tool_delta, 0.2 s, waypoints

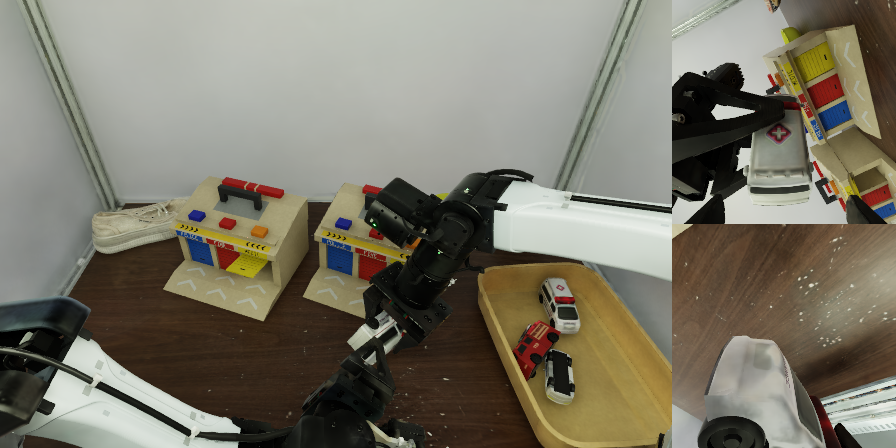R 73 509 386, -34 94 -1, 69 24 -69, 48. L 35 504 336, 33 13 93, -46 89 4, 69. Camera 669, 0 63 78, 100 0 0

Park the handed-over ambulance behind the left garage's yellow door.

R500500500500500500455 L507495515500501500501
